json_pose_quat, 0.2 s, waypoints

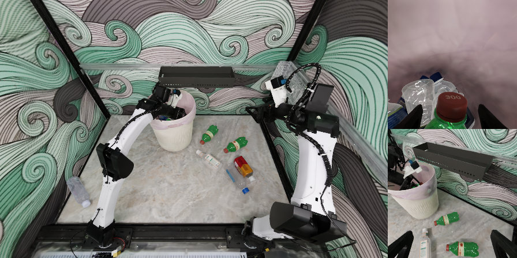R 392 -308 418, 77 53 -35, 57 -82 0, 94. L 545 16 221, 55 -46 -70, -52 -84 15, 72. Camera -59 -63 801, 65 0 -76, 0 -100 0
{"right": {"position": [0.392, -0.308, 0.418], "rotation": [0.170, -0.784, -0.244, -0.545], "gripper": 0.094}, "left": {"position": [0.545, 0.016, 0.221], "rotation": [0.173, 0.894, -0.222, 0.348], "gripper": 0.072}}

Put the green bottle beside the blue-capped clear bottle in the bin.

{"right": {"rotation": [0.171, -0.784, -0.244, -0.544]}, "left": {"position": [0.540, 0.035, 0.283], "rotation": [0.172, 0.876, -0.200, 0.404], "gripper": 0.073}}
